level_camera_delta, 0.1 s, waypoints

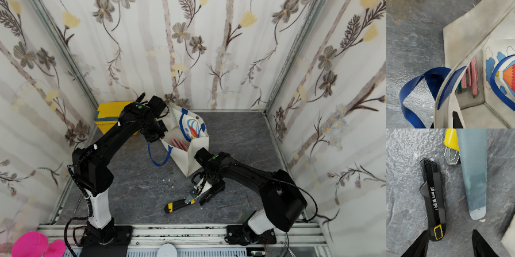R 87 825 323, -3 100 4, -61 -5 79, 52. L -153 690 503, 14 97 22, 86 -23 45, 12. Camera 892, 1 78 63, 100 -1 0

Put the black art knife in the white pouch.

R510505488495500496501 L500501500501501501488
